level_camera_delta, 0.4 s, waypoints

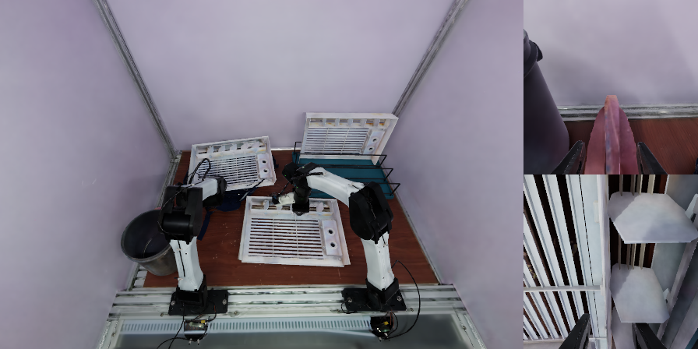R 151 809 458, 2 100 -1, 7 1 100, 35. L -357 743 449, -96 27 3, 3 0 100, 41. Camera 861, -1 78 63, 100 1 0

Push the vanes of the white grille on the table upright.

R490494501502498502501 L500500500500500500501
